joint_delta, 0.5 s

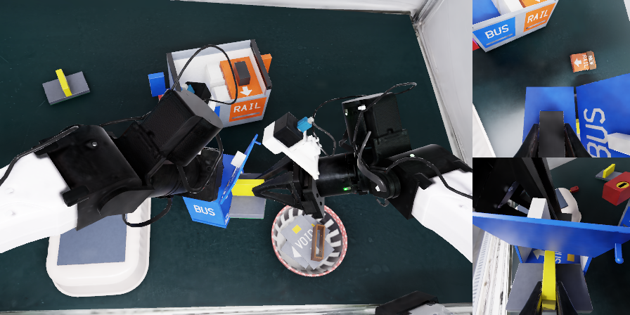R joints 16 70 42 -31 -55 -34, 215 -97 165, 5 87 -50, 93 -23 -29, 12. L joints -55 87 69 -36 -3 -39, 240 -16 177, 38 -45 -81, -33 -88 34, 22. Camera 1 2 714, 43 -10 -90, -5 -99 9

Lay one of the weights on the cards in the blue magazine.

R496511497517509525488 L500500500500500501478
